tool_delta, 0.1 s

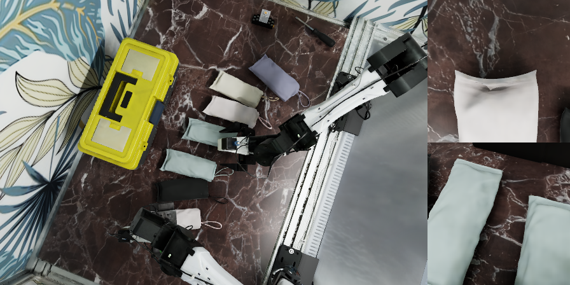R 29 813 76, -84 55 0, -1 -1 100, 94. L -163 817 -150, -39 92 -1, -7 -2 100, 94. Camera 909, 0 99 11, 100 0 0

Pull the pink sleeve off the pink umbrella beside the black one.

R504489502499501501500 L493496512504498498500
